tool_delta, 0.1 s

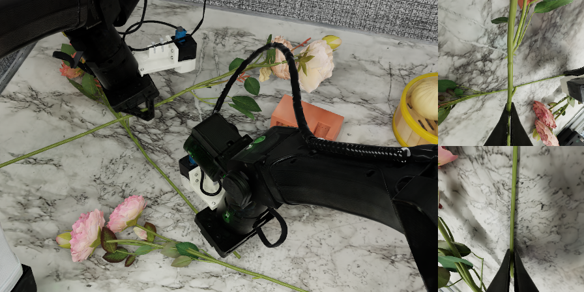R 5 697 345, -22 97 8, 76 12 64, 4. L -114 599 511, 29 96 2, 42 -11 -90, 2. Camera 711, 0 80 60, 100 0 0

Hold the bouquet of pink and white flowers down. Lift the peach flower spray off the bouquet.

R501501497499500500496 L501500501500500495498
